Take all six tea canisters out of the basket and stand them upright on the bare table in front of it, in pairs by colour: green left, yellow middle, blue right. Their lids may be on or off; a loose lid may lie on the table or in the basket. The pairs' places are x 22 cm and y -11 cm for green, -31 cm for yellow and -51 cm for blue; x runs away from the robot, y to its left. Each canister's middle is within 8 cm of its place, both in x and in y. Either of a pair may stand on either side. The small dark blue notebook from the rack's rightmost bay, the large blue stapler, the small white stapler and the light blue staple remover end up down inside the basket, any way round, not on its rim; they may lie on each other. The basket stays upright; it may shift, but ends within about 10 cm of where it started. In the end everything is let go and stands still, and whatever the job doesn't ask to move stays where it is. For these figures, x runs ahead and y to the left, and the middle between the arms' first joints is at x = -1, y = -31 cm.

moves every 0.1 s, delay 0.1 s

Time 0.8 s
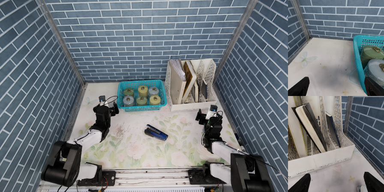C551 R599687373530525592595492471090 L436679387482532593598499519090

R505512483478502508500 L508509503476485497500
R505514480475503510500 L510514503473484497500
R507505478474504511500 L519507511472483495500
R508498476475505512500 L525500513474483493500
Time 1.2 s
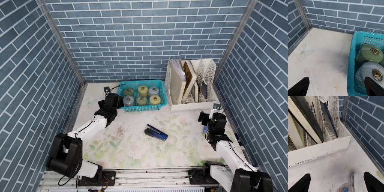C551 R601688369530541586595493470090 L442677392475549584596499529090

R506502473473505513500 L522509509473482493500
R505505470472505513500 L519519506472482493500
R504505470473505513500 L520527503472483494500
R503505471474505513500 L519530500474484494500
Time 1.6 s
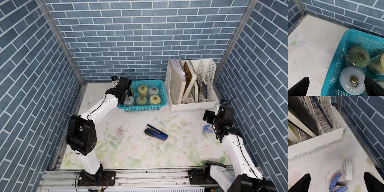C551 R606683363530563572594495465090 L455674404472569566590496543090

R501505475479504511500 L515526495478487495500
R500503476481503510500 L511524492481490496500
R500501477484503509500 L508520491485492497500
R502498480486503508500 L508517494488493498500
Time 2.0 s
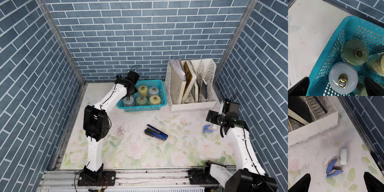C551 R607683358526577558593496462090 L461680407470581551585498552090

R501497484488502506500 L507515495489495498500
R501497486489501506500 L505513495491496499500
R500497487491501505500 L502511494492497500500
R501496487492501505500 L501510493494497501500
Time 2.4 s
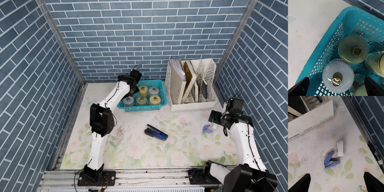C551 R609682353523586546591498459090 L465684409472586543582499557090

R501495488492500504500 L502509495495498501500
R500496491494500503500 L501508495495498502500
R500496492495499503500 L500506496496499502500
R500496491495499503500 L499505495497499502500
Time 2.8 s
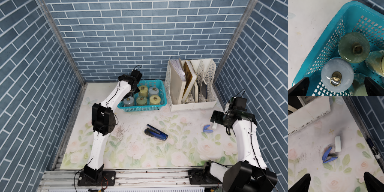C551 R609681351521589541590498457090 L466686409472587540582499558090

R501495493496499502500 L498504494497499502500
R500495496 L498504495497499502500
R498497498 L498504495497500502500
R499497498 L498503496497500502500
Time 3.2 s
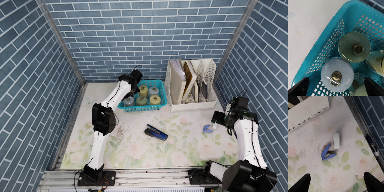C551 R610681349519590538590498457090 L466686408472587539581500558090

R499497499 L499503498
R499496500 L499502499
R500497500
hold
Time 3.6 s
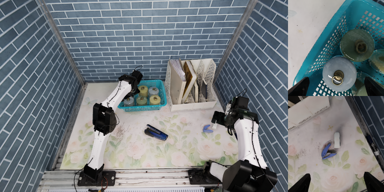C551 R610680349519591537591498458090 L465687407471588537581503558090

L500498501
L500498501
hold
hold
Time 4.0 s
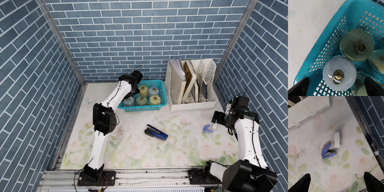C551 R610680348518591537591499458090 L465687407471588537581502558090

hold
L501503501
L502505502
L502509503497500498500
L500512504494499496500
L500517503492500493500
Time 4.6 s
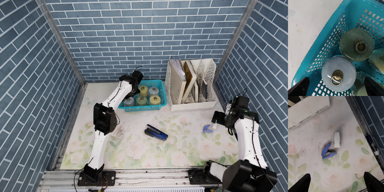C551 R610680348518591537591499458090 L466688408471588537581503558090

L501521498489500492500
L498525495490500493500
L499524497492500494500
L500520496495501496500
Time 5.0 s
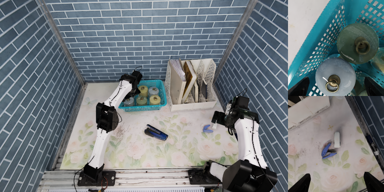C551 R610680348518591537591499458090 L467693409475592530581503558090

L501518498496501496500
L501518499497501497500
L500513501498501496500
L499513501498500497500
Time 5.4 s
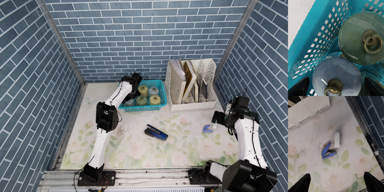C551 R610680348518591537591499458090 L467698407477594526581504558090

L499512501498500497500
L499512501499500497500
L499515500498501497500
L498513499498501498500
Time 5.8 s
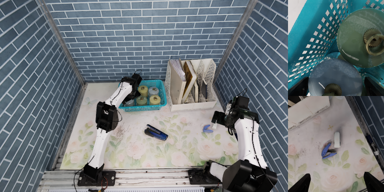C551 R610680348518591537591499458090 L467701408478594526581503558090

L498506501
L498503501
L499503500
L498502499
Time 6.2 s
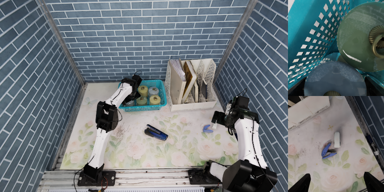C551 R610680348518591537591499458090 L467703408478594526581503558090

L498502499
L498502498
L500500498
L502498498
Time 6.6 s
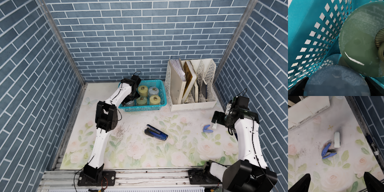C551 R610680348518591537591499458090 L466704408478594525581503558090

L503496498
L502495498
L501495499
L501496499
L501496499
L501495500
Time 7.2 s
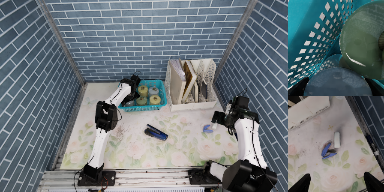C551 R610680348518591537591499458090 L466705408479595524581503558090

L501496500
L500496500
L500497500
L500497501
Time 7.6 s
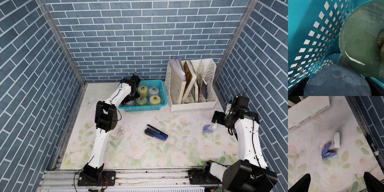C551 R610680348518591537591499458090 L466704408480595524582502558090

L499498501
hold
hold
hold
L499500501501499500476
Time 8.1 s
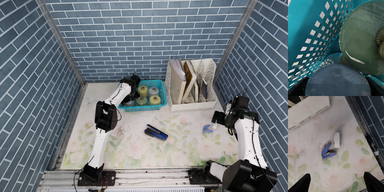C551 R610680348518591537591499458090 L466704408480595524582503558090

L499499501501499500476
L499500501500499500486
L499500501500499501486
L499500501500499501486
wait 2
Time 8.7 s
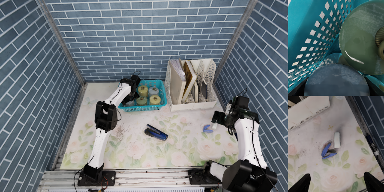C551 R610680348518591537591499458090 L466704408480595524582502558081

L499495502
L500490503
L502481503503500501490
L503476502503501502490
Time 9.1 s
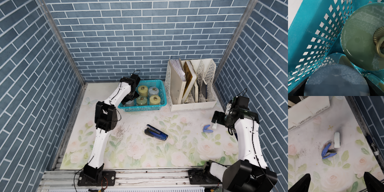C551 R610680348518591537591499458090 L466701407480595524581502558081

L502469498503505503490
L500460496503509503490
L495458493502515503490
L491453491502521503490
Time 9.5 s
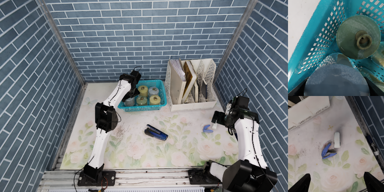C551 R610680348518591537591499458090 L467692407480594527584502554081

L492447490503525501490
L494445488503528499490
L494449486503529499490
L495455484501530499490
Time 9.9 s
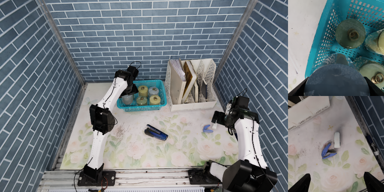C551 R610680348518591537591499458090 L466679403485594532594503535081

L509460474501530499490
L523462466501529499490
L533469463502526498490
L540476463502522497490
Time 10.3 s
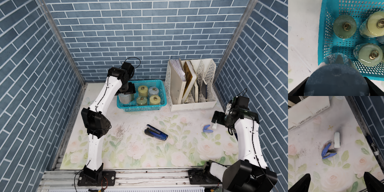C551 R610680348518591537591499458090 L466668396492594534599504511081

L542485466501519497490
L529491480501513497490
L527494482501512497490
L529493480502512496490
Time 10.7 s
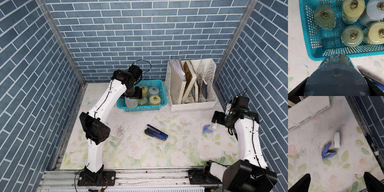C551 R610680348518591537591499458090 L478664385498594533600504493081

L534491475502514496490
L530488481504512495490
L533488481504513495490
L532491480503513495490
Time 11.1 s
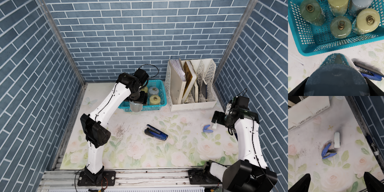C551 R610680348518591537591499458090 L486664377501595532598505481081

L536492478503515495490
L529493483503512495490
L533493482503514494490
L534493481503514494490
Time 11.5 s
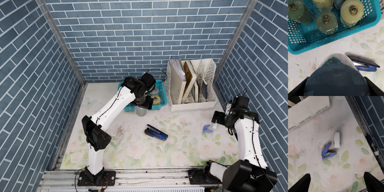C551 R610680348518591537591499458090 L494664369505595531595505470081

L539494478503516494490
L532493483502513494490
L534495482502514494490
L535496481502515494490
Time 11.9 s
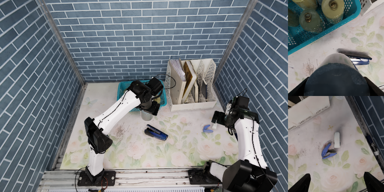C551 R610680348518591537591499458090 L503664362509595529590505457081

L540498478502516495490
L534498483502514494490
L536502482501514494490
L538505483501515495490
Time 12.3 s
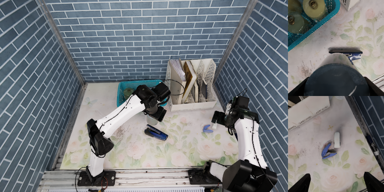C551 R610680348518591537591499458090 L511664354513595528584504446081

L542509480500517496490
L536509485500514496490
L539514484499514496490
L541515485500515495490
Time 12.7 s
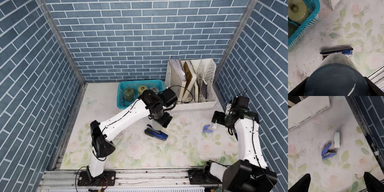C551 R610680348518591537591499458090 L518666347517595525576504435081

L545518481500516495490
L539516486500514496490
L539522483499514496490
L539526484498515497490
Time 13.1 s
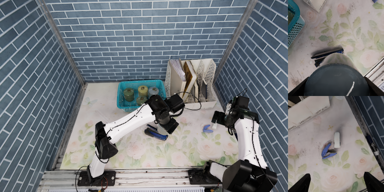C551 R610680348518591537591499458090 L527669341520595523567504426081

L542529481499516496490
L535524487499513496490
L535529485498513496490
L534532486498514496490
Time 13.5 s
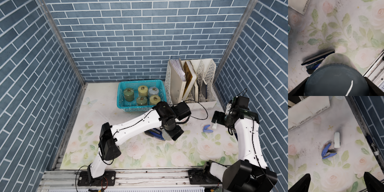C551 R610680348518591537591499458090 L534675335522596520558504418081

L537539485499515496490
L531533489499512496490
L529535489498512495490
L527535492499512494490
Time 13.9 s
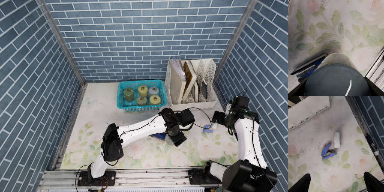C551 R610680348518591537591499458090 L539685331522596517549504413081

L525537494499512494490
L523527496499510494490
L522524496499509494490
L520522497499508494490
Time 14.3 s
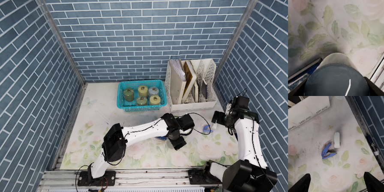C551 R610680348518591537591499458090 L541694330523596514542503410081

L517524497499507495490
L515521496498506495490
L515519497498505495490
L515517497498504495490
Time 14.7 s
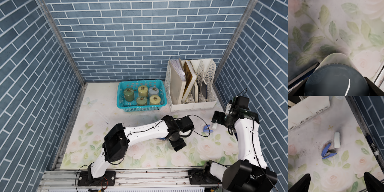C551 R610680348518591537591499458090 L542698330524596514539504408081

L514517498498504495490
L513517497498504496490
L512518497498504496490
L512518497498503496490
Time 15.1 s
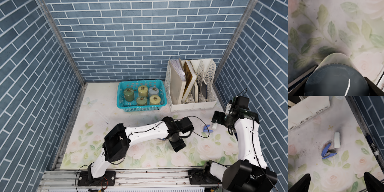C551 R610680348518591537591499458090 L543700330525596514539503408081

L511517497498503496490
L512514497498503496490
L512511497498503496490
L512509497498503496490
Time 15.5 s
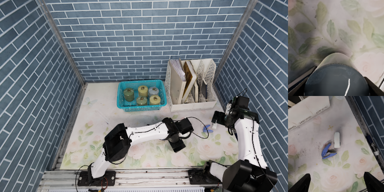C551 R610680348518591537591499458090 L543703330525596514539503408081

L511509497498503496490
L511509497498503496490
L509508497498503497490
L507505498499502498490
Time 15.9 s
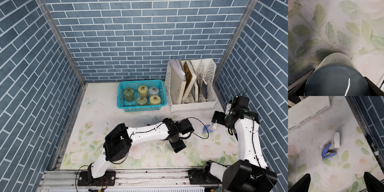C551 R610680348518591537591499458090 L544704330527595513538502408081

L504502499
L502502499
L500502499
L499502499
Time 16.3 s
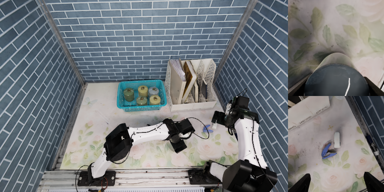C551 R610680348518591537591499458090 L546705329529595512536501407081

L499502499
L499502499
L499502499500500501514
L499502499500500501510
L499502499500500501508
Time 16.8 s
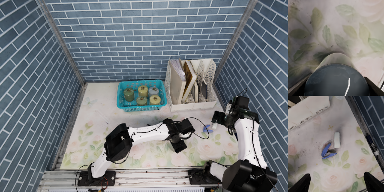C551 R610680348518591537591499458090 L546705329530595512536501407085

L497502500
L496502501
L496502501
L496502501
L496502500
L496497500
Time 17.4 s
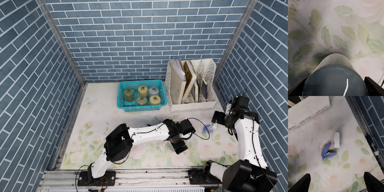C551 R610680348518591537591499458090 L546705329530595512536501407089

L496492500
L495479499
L495466499
L495447499
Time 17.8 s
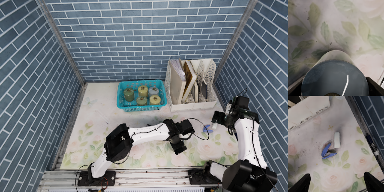C551 R610680348518591537591499458090 L545704328527596511536501407089

L492433498
L482430509501494496500
L471432520501488496500
L464446530501484496500
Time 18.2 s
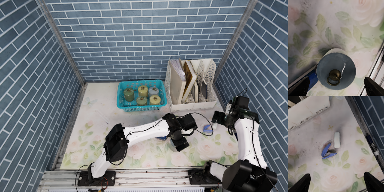C551 R610680348518591537591499458090 L544691329527595512537501407089

L463459538502481496500
L467470537502481496500
L470476535503481496500
L470479535503480496500
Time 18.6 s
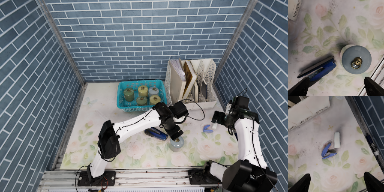C551 R610680348518591537591499458090 L535682340527595516552500415089

L472480532504482496500
L472480534505481496500
L471479536505480495500
L476480532505482495500
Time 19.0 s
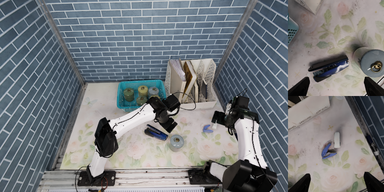C551 R610680348518591537591499458090 L527681350523595521566500425089

L475480535506480495500
L475481536507479495500
L478481532507482495500
L476482535508481495500
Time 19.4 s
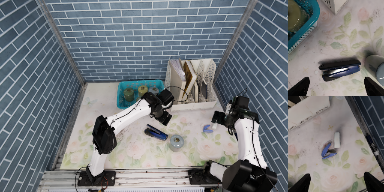C551 R610680348518591537591499458090 L520681359520595525577501436089

L474484537508479495500
L477485533507481495500
L476487536507480496500
L475489538508480496500
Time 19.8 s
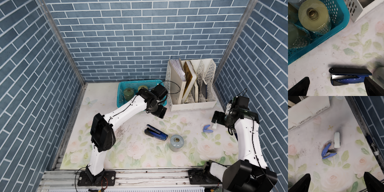C551 R610680348518591537591499458090 L512680370516593532588501453089

L478490536507481497500
L477494539508481497500
L477498541507481498500
L477500541507481498500
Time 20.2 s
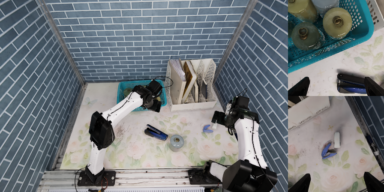C551 R610680348518591537591499458090 L505680379511592538595501468089

L476502543507481498500
L477501542507482498500
L479500539508484498500
L484497532507487498500
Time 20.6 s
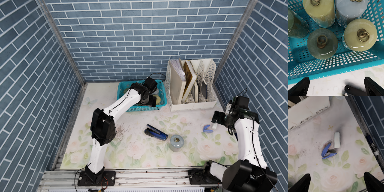C551 R610680348518591537591499458090 L498684390504591540599502484089

L487497526507489499500
L490496524507491499500
L491496522506492499500
L490496521506492499500
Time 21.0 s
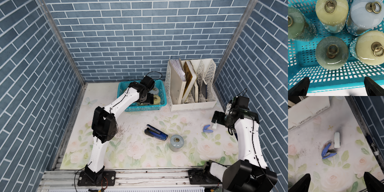C551 R610680348518591537591499458090 L494687396501591542600502493089

L491495519506493499500
L492494517506494499500
L493494516506494499500
L493495516505494499500
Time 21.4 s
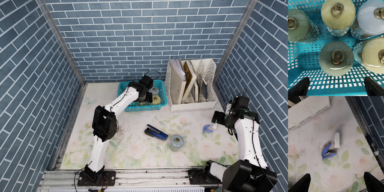C551 R610680348518591537591499458090 L492688399500590543600502496089

L492496516505494499500
L493495515505495499500
L495493512505496500500
L497492510505497500500
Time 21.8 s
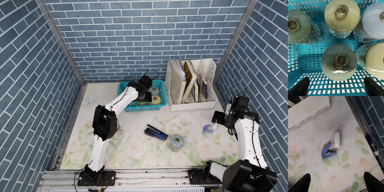C551 R610680348518591537591499458090 L491689401499590543600502499089

L498492509505497500500
L498492509505497500500
L498492509505497499500
L498492508504497499500
